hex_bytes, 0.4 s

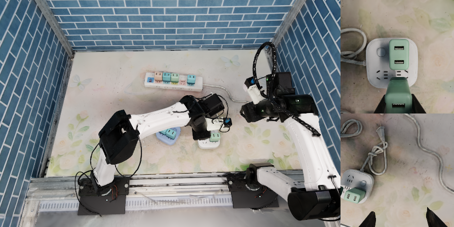R 315 694 378, -14 90 42, 92 -4 38, 60. L 151 799 321, 33 94 2, 5 0 -100, 26. Camera 901, 1 89 46, 100 -1 0

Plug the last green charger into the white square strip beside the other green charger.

7F77F97FE8057F77FA5C0833805864803806802FFF
